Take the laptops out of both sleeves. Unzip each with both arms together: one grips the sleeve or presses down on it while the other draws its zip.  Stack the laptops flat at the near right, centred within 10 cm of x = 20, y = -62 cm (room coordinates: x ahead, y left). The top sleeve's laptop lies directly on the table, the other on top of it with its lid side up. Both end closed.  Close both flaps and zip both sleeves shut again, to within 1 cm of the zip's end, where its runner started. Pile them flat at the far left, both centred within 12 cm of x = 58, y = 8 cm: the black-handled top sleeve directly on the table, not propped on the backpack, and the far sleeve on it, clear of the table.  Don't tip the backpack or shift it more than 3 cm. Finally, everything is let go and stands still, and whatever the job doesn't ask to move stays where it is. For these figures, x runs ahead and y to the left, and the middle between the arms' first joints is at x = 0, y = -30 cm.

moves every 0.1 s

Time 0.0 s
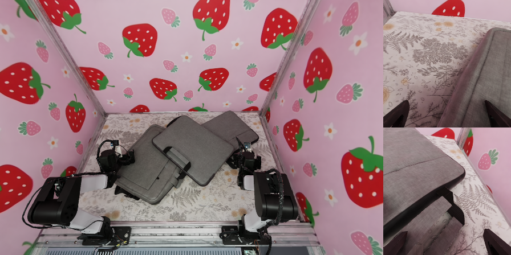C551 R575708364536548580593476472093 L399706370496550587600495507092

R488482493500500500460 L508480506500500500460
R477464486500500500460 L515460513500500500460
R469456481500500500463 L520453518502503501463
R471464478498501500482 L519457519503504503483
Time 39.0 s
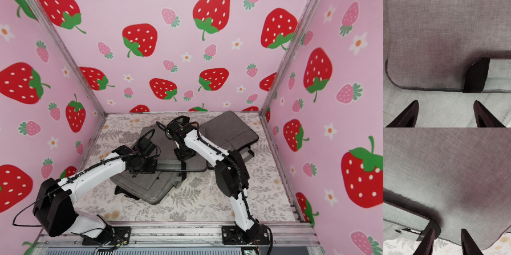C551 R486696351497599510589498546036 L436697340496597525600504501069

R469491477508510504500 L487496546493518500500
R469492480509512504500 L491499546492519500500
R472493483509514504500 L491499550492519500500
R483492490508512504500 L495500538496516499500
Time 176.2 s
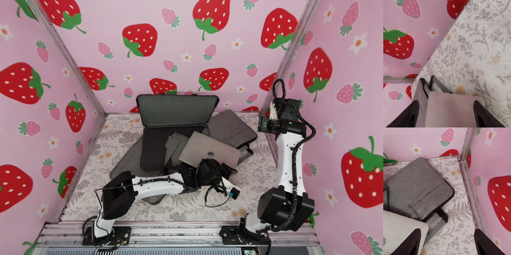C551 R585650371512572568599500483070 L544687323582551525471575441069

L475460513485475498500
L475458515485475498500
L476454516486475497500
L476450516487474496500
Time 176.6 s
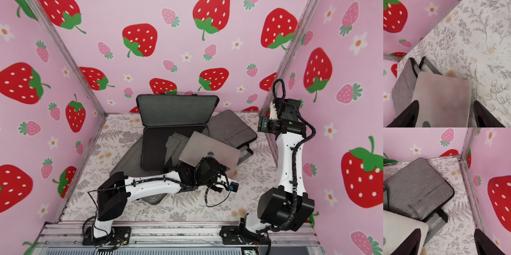C551 R585650371512572568599500483070 L537686325572562532481562424069

L473451517487474496500
L471453518487474496500
L469455518487475496500
L467457521487474497500
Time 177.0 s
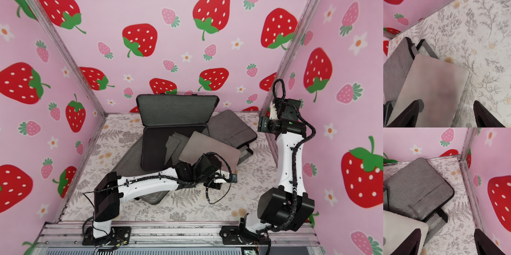C551 R585650371512572568599500483070 L530683327562570536495549413069

L464458524487474497500
L463458524487474497500
L461461523487474497500
L460463522488474498500
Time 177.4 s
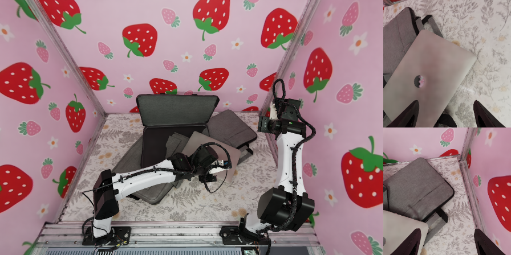C551 R585650371512572568599500483070 L521680332550578537514535407069

L460465522488474499500
L459466523488475499500
L458471524487475500500
L457479523486476501500
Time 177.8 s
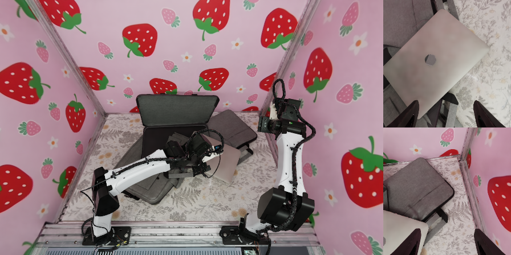C551 R585650371512572568599500483070 L510673339540584537535523409069

L456487523485476502500
L457492521484477503500
L459493519484478503500
L462491517486481502500
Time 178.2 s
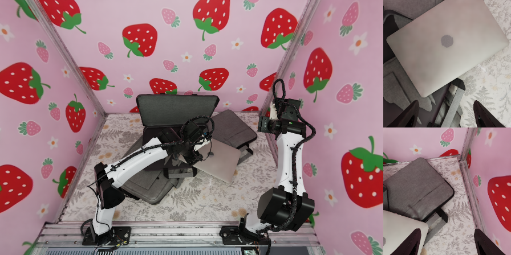C551 R585650371512572568599500483070 L499673347529591531554511417069

L467491513488484502500
L472490510491487502500
L477490508493489501500
L480491506494491501500
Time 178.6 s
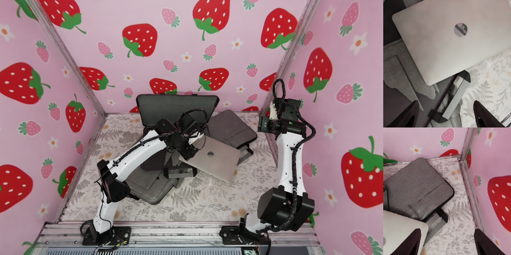C551 R585650371512572568599500483070 L491673350522594524564505423069

L482491506496492500500
L485490507497493499500
L486490507498494499500
L487488509499494499500
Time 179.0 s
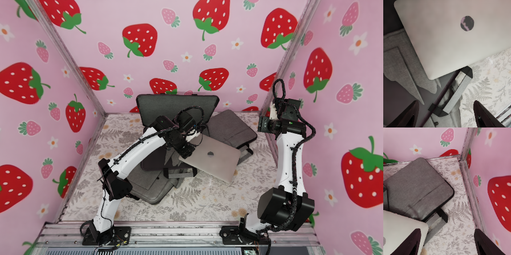C551 R585650371512572568599500483070 L488673351520596520567502426069

L487489509499494499500
L489489507500495499500
L491490505500496499500
L494489504501497499500
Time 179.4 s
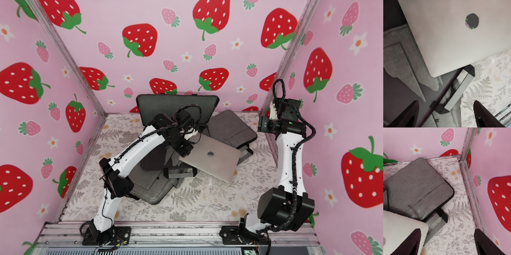C551 R585650371512572568599500483070 L486673352519597518569500428069

L495489505502497498500
L495489505502497498500
L495489504502497498500
L496490504502498499500
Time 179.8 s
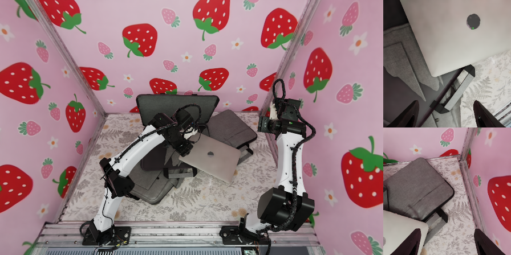C551 R585650371512572568599500483070 L485673353519597518571500429069

L497490503503499499500
L498492502
L498498501
L499498500
L499498500
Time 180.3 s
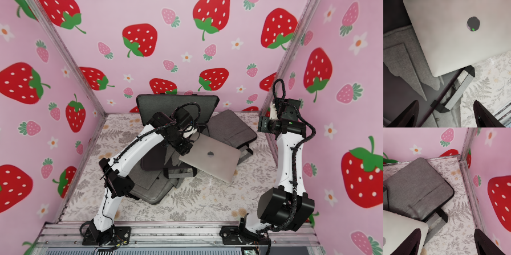C551 R585650371512572568599500483070 L485672353519596519571500429069

L499497500
L500496500
L500495501
L500494501
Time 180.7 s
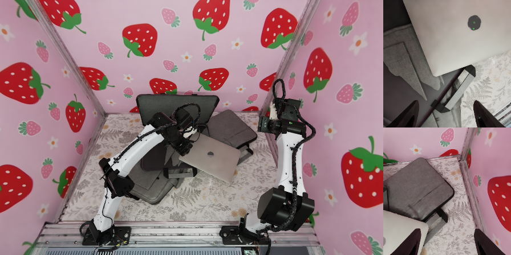C551 R585650371512572568599500483070 L485672353519596519571500430069

L500495500
L500497500
hold
hold
